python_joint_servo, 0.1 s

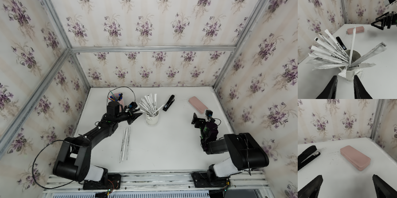R joints 3 89 12 66 11 4, 364 -314 118, 98 -13 -17, -14 -99 -4, 84. L joints -13 84 42 16 43 28, 354 102 184, 48 -82 -32, -88 -45 -16, 27. Camera -126 51 877, 65 -1 -76, -2 -100 0
right.servo_j([0.051, 1.557, 0.211, 1.155, 0.193, 0.069])
right.gripper.move(0.084)
left.servo_j([-0.235, 1.459, 0.738, 0.276, 0.751, 0.482])
left.gripper.move(0.027)

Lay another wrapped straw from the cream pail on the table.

left.servo_j([-0.295, 1.572, 0.780, 0.366, 0.698, 0.440])
